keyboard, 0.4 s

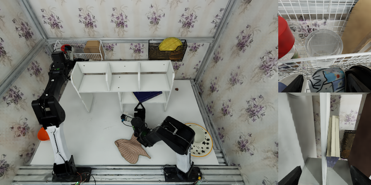R 5 738 496, 4 10 99, -1 -100 10, 80. L -430 570 790, 13 31 94, 99 -2 -13, 71. Camera 864, 0 76 65, 100 0 0

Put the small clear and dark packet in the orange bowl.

R> x1 L> f1
